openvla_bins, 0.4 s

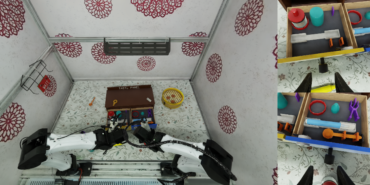R 35 257 838, -15 1 99, 97 -16 15, 38. L -141 256 829, 7 1 100, 100 3 -7, 40. Camera 894, -1 -64 -77

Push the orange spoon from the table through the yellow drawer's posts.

128 127 126 128 128 129 108 102 97 138 116 129 132 109
